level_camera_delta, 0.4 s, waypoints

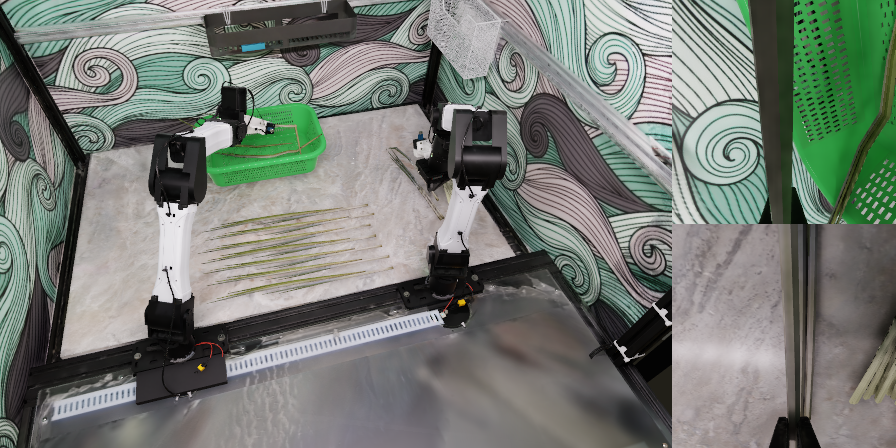R 261 856 877, -4 100 6, 93 1 36, 6. L -301 778 1083, -28 44 85, -21 84 -50, 2. Camera 929, 0 75 66, 100 0 0

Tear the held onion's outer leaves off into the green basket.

R506534489496501497498 L482536499494497504498
